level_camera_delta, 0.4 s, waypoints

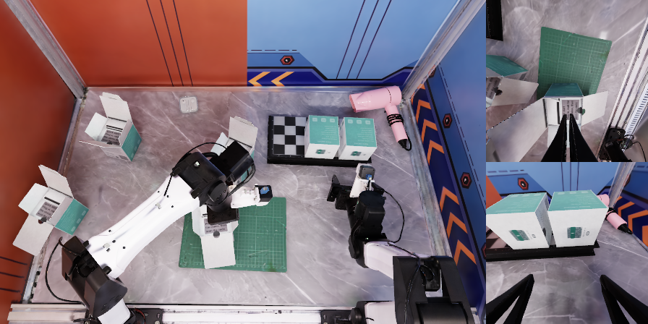R 305 880 366, 9 42 90, 99 3 -11, 94. L -43 776 245, 17 99 1, 12 -1 -99, 4. Camera 950, -1 90 44, 100 1 0

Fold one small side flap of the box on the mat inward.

R500500500 L546534512503500510499
